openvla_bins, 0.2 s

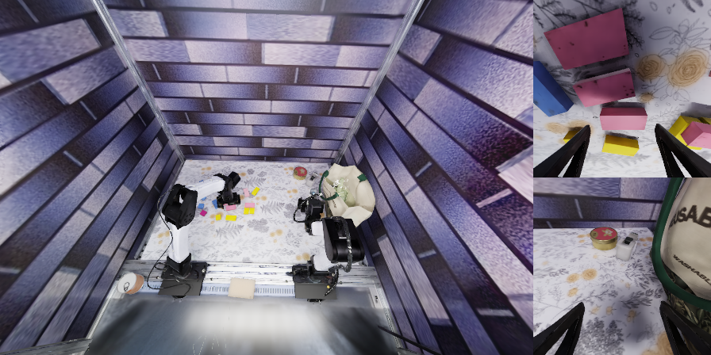R 255 132 946, 19 -42 89, 98 11 -15, 94. L -218 171 963, -3 64 77, 98 -14 16, 84. Camera 894, 2 -63 -78

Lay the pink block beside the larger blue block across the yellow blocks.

128 128 128 128 128 128 255 128 130 131 128 128 128 230
